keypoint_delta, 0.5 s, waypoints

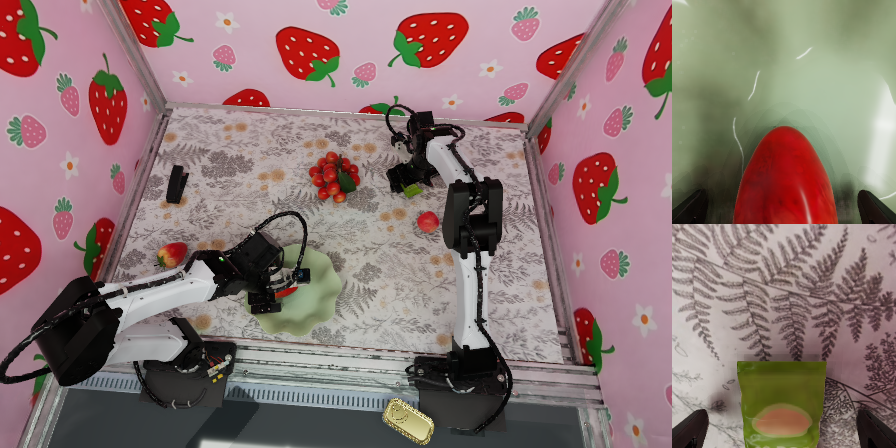R 209 939 629, -9 98 18, 90 0 44, 94. L -134 920 319, 34 92 21, 7 20 -98, 94. Camera 959, 1 88 47, 100 -1 0

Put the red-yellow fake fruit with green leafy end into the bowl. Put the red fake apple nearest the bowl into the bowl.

R546425483505504489511500497 L470402494497504501465507507
